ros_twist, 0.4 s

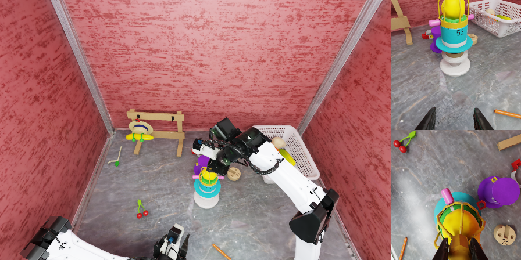R 319 8 255, 20 40 -89, 92 -39 3, 20. L 103 109 171, 85 -39 -35, -42 -91 -1, 36. Camera -97 72 888, 69 0 -72, 1 -100 2

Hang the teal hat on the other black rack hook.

right_twist: {linear: {x: 0.000, y: 0.006, z: 0.074}, angular: {x: 0.01, y: 0.00, z: 0.02}}
right_gripper: {position: 0.008}
left_twist: {linear: {x: 0.000, y: 0.000, z: 0.000}, angular: {x: 0.00, y: 0.00, z: 0.00}}
left_gripper: {position: 0.036}
